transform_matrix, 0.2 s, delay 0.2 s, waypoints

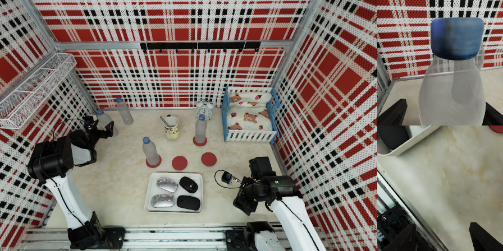R 137 -258 123, 16 22 -96, 85 -53 2, 65. L 528 425 120, 99 -16 -3, -17 -99 -1, 85. Camera -49 -60 796, 64 1 -77, 1 -100 0
right matrix: 0.508 0.847 0.156 0.137 0.818 -0.531 0.220 -0.258 0.269 0.015 -0.963 0.123; gripper: 0.065
left matrix: 0.031 -0.165 0.986 0.528 -0.019 -0.986 -0.165 0.425 0.999 -0.014 -0.033 0.120; gripper: 0.085

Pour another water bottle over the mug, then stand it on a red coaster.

right matrix: 0.509 0.848 0.144 0.137 0.819 -0.529 0.223 -0.258 0.266 0.004 -0.964 0.124
left matrix: 0.055 -0.176 0.983 0.529 -0.008 -0.984 -0.176 0.419 0.998 0.001 -0.055 0.114; gripper: 0.086
